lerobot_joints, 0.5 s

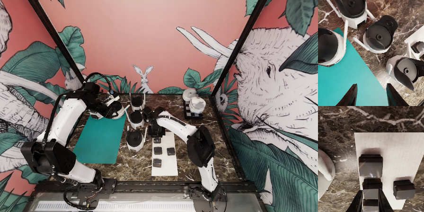R joints 48 120 103 -73 0 43, 269 -9 90, -1 -1 -100, 7 -100 1, 25. L joints 3 91 90 -70 20 31, 348 260 214, 31 -34 -89, -54 -83 13, 46. Camera -56 -34 795, 64 3 -77, 6 -100 1
{"right_j1.pos": 47.8, "right_j2.pos": 119.6, "right_j3.pos": 102.9, "right_j4.pos": -73.5, "right_j5.pos": -0.4, "right_j6.pos": 42.8, "right_grip.pos": 25, "left_j1.pos": 2.9, "left_j2.pos": 91.1, "left_j3.pos": 89.6, "left_j4.pos": -69.8, "left_j5.pos": 20.3, "left_j6.pos": 30.5, "left_grip.pos": 47}

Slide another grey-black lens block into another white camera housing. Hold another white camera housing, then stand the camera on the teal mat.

{"right_j1.pos": 47.8, "right_j2.pos": 119.6, "right_j3.pos": 102.9, "right_j4.pos": -73.5, "right_j5.pos": -0.4, "right_j6.pos": 42.8, "right_grip.pos": 25, "left_j1.pos": -13.3, "left_j2.pos": 85.1, "left_j3.pos": 87.7, "left_j4.pos": -75.9, "left_j5.pos": 3.6, "left_j6.pos": 3.9, "left_grip.pos": 47}
